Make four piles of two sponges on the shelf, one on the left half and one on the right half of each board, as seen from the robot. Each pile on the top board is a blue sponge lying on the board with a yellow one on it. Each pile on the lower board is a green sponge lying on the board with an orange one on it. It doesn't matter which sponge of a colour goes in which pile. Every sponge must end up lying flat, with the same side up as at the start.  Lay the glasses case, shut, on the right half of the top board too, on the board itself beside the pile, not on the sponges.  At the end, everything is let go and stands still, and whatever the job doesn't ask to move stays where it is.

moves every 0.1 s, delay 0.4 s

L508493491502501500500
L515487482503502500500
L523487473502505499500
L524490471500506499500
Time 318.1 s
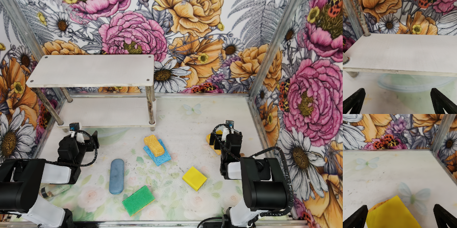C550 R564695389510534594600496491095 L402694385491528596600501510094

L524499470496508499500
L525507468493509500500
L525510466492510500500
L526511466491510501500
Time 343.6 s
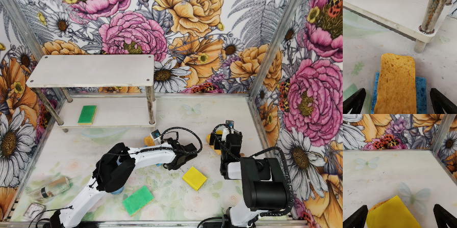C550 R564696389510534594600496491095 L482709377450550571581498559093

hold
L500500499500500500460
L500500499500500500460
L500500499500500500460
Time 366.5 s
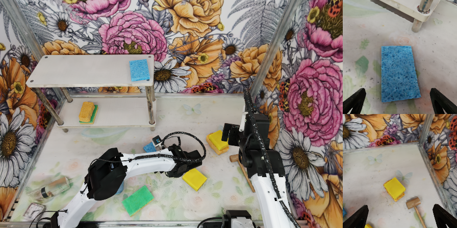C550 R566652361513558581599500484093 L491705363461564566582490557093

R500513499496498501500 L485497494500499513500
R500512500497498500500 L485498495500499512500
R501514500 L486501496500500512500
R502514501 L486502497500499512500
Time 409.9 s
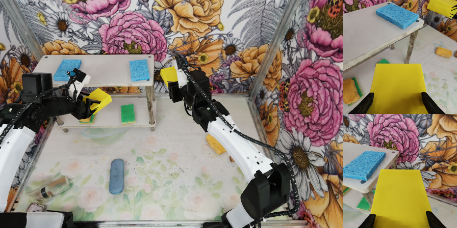C550 R503627401462526588592500540057 L433628376551551570582498442058

R483476510503505503490 L461472525505480501490
R480477509503505503490 L460473526505480502490
R479478509503505503490 L459474527505479502490
R480480508503504503490 L459474526505480502490
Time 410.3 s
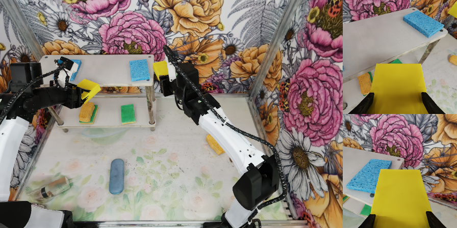C550 R495622403462526589592499539057 L423623382539551577590498456058

R479482509503504502490 L459477528505480502490
R479484510502504502490 L459478530504480502490
R482485509502504502490 L463480527505482502490
R483489510502504503490 L465483529505483502490
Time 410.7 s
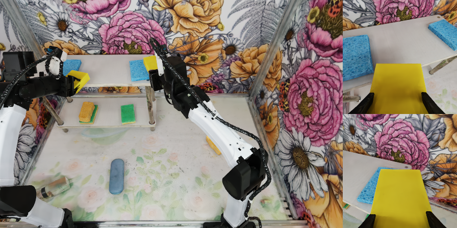C550 R486618405462525589592499540057 L413619390525552582596498472058

R484492512502504502490 L466487529504483502490
R485492516504504504490 L470485536507486502490
R487492519505504505490 L474486539509488502490
R495492514504504505490 L481486527509491502490
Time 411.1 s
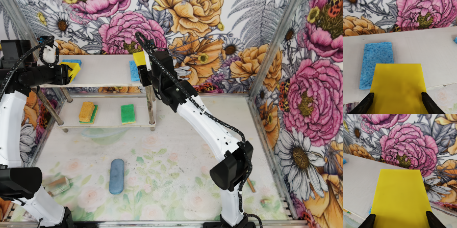C550 R476615408461525589591498541057 L402618401510554584599498490058

R499493512505504505490 L486489523510493502490
R502494510506504506490 L489487520511495502490
R503492509506504506490 L491484518512496503490
R504496508505504505490 L492486516510497503490
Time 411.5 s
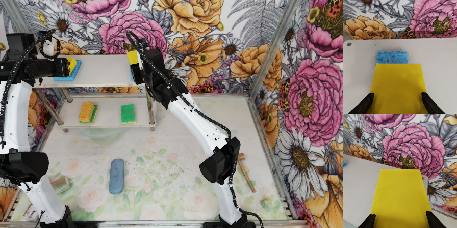C550 R470617413461525589591498541057 L396620412502555583600498499058

R505490507505504506490 L492489515509497503490
R505492507505504505490 L493492514508497502490
R505491507505504505490 L493494514507497502490
R505489506505504505490 L493491512507497502490
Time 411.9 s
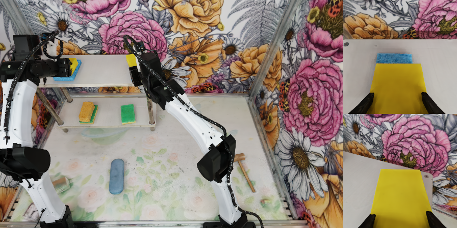C550 R469622414461526589591497541057 L396623415501555584600498500058

R506489506505504505490 L493487512508497503490
R506490506505504505490 L494489512508497503490
R505492507504503505490 L494492513507497502490
R505491506504503505490 L494494513506497502490
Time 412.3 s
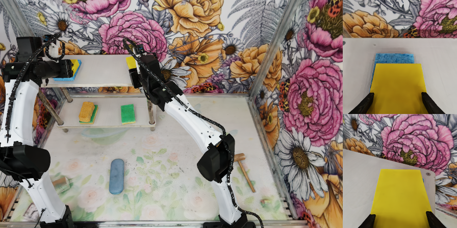C550 R468625415462527588591497541057 L395626416501555583600498500058

R505488505505503505490 L493491512507497502490
R505488505505503505490 L494490511507497502490
R505487505505503505490 L494491509506497502490
R505486504504503505490 L494490508506497502490
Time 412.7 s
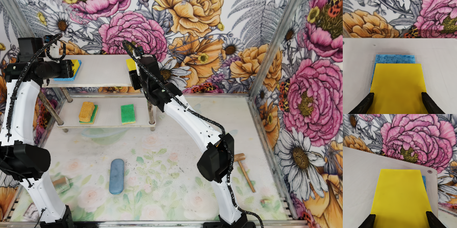C550 R468627415462528588591497541057 L395627418500555583600498501058

R506486504504503504490 L493491508506497502490
R506487503504503504490 L494491508506497502490
R506488503503503503490 L495491507505498502490
R505490502503503503490 L496490505504498502490
